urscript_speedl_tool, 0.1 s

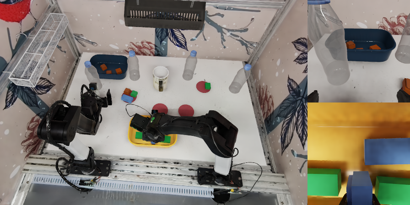R 6 898 360, -1 97 25, 100 2 -4, 23. L -280 830 586, -2 22 98, 100 2 1, 91. Camera 946, 1 85 53, 100 -1 0

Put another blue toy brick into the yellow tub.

speedl(in_tool([0.000, 0.000, 0.000, 0.00, 0.00, 0.00]), a=5) # right
rq_move(255) # right
speedl(in_tool([0.000, 0.000, 0.000, 0.00, 0.00, 0.00]), a=5) # left
rq_move(0) # left
